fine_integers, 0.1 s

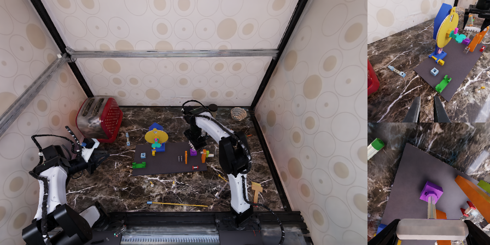R 356 -119 107, -1 1 -100, -86 -51 1, 80. L 242 302 208, 65 -61 -45, -68 -73 0, 18. Camera -127 -56 885, 64 -1 -77, -1 -100 0
35613,-11892,10713,-27289,15558,236,7955,24175,30179,20773,22265,-8749,13619,1840

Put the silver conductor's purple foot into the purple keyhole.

35711,-11777,10756,-29156,11911,137,6688,24179,30182,20783,22263,-8751,13623,1799
